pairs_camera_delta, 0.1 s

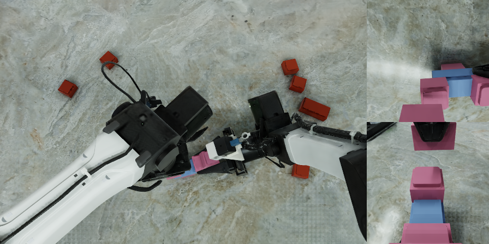R 39 91 710, -92 33 22, -26 -92 30, 31. L -40 85 635, 3 28 96, 98 -21 3, 31. Camera 742, 0 -29 -96

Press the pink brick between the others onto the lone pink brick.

R: position x=+0 y=+0 z=+0 rotation rx=-0.1 ry=+0.0 rz=+0.0 grip=-31 | L: position x=+3 y=+11 z=+13 rotation rx=-1.8 ry=-2.3 rz=-2.2 grip=-31
